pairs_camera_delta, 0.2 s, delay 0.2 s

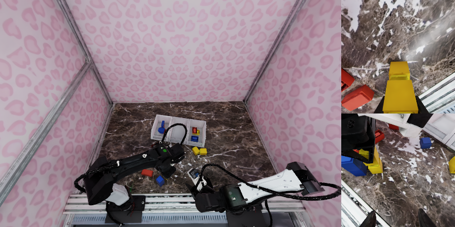R 105 342 714, -50 -6 87, 77 -50 41, 52. L -24 322 781, 4 63 78, 71 53 -47, 31. Camera 889, -1 -64 -77

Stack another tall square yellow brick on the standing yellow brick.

R: position x=+0 y=+0 z=+0 grip=+1 | L: position x=+1 y=+2 z=+2 rotation rx=+0.1 ry=-0.1 rz=-0.1 grip=-31
